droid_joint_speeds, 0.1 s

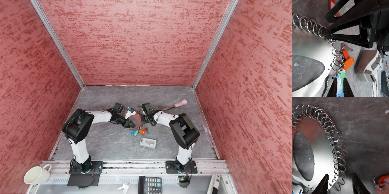R joints 34 104 59 -17 -2 18, 337 -66 37, 37 29 -88, 34 -93 -16, 38. L joints -27 109 57 -13 51 5, 275 17 47, -13 -80 -58, -63 -38 67, 9. Camera -125 -58 894, 63 -2 -78, -1 -100 2

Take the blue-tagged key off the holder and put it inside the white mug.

[0.01, 0.04, -0.01, 0.05, 0.00, 0.01, 0.59, -0.02, 0.03, -0.02, 0.07, -0.01, -0.03, 0.91]
